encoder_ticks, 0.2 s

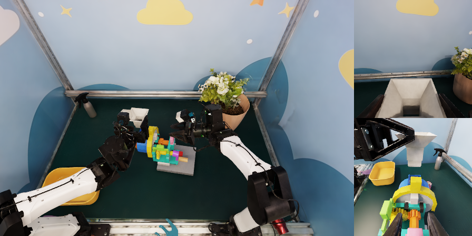R joints 17 88 62 -3 -60 -27, 338 -50 255, 16 96 -25, 99 -16 2, 37. L joints -47 72 46 29 -38 -2, 344 91 331, 99 -15 5, -16 -99 6, 73. Camera -117 -63 898, 63 0 -77, 0 -100 0
2246,3052,2759,2009,1360,1736,37,1516,2864,2573,2377,1615,2027,73

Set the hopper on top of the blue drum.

2246,3052,2759,2009,1360,1736,37,1514,2881,2558,2398,1613,2035,32
